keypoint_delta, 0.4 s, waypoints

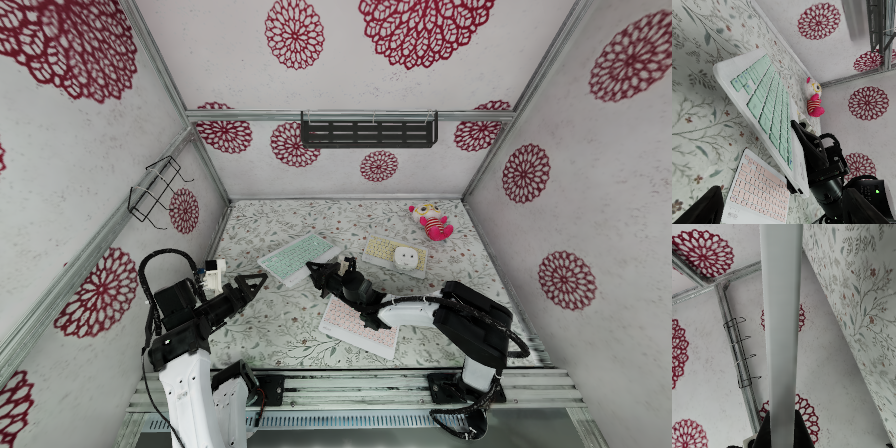R -80 628 355, -78 9 62, -15 94 -32, 7. L -206 571 270, 59 34 73, 51 -86 -2, 74. Camera 798, 0 77 64, 100 0 0

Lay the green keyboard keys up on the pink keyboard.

R500500500499508498501495502 L518521539465502527531493480
